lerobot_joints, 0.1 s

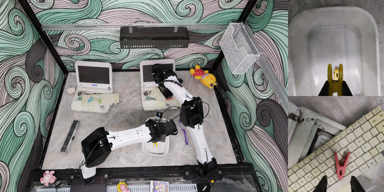R joints 24 144 134 -79 20 85, 472 -162 76, 17 -31 -93, -88 -47 0, 34. L joints -68 110 83 -49 -17 -53, 201 -58 97, 36 -11 -93, -23 -97 2, 18. Camera -111 33 987, 53 -3 -84, -3 -100 1
{"right_j1.pos": 23.9, "right_j2.pos": 143.8, "right_j3.pos": 133.9, "right_j4.pos": -79.1, "right_j5.pos": 20.3, "right_j6.pos": 85.3, "right_grip.pos": 36, "left_j1.pos": -68.0, "left_j2.pos": 109.9, "left_j3.pos": 83.0, "left_j4.pos": -49.4, "left_j5.pos": -17.1, "left_j6.pos": -52.8, "left_grip.pos": 19}

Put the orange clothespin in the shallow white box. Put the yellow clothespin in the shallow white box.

{"right_j1.pos": 24.1, "right_j2.pos": 143.4, "right_j3.pos": 133.0, "right_j4.pos": -78.7, "right_j5.pos": 21.0, "right_j6.pos": 85.5, "right_grip.pos": 37, "left_j1.pos": -68.3, "left_j2.pos": 114.7, "left_j3.pos": 78.1, "left_j4.pos": -41.2, "left_j5.pos": -17.7, "left_j6.pos": -53.8, "left_grip.pos": 0}
